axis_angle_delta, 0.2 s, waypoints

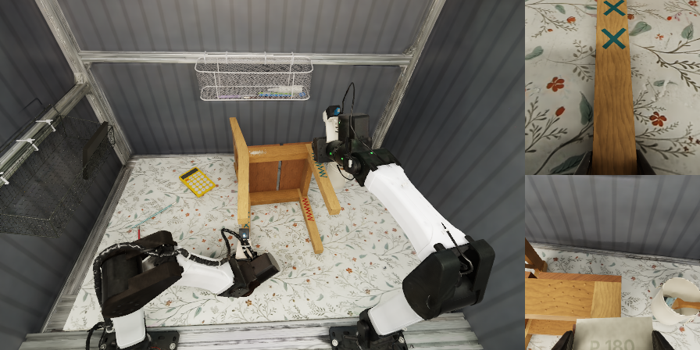R 456 -211 324, 86 14 -50, 16 -99 0, 54. L 252 29 21, 77 1 -64, 1 -100 0, 28. Camera -121 -5 805, 68 -3 -73, -2 -100 2

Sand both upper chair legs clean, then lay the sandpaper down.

right position: 0.6 0.9 -2.4; rotation: 0.16 0.40 0.90 2.8; gripper: 5.0
left position: 0.0 0.0 0.0; gripper: 1.9
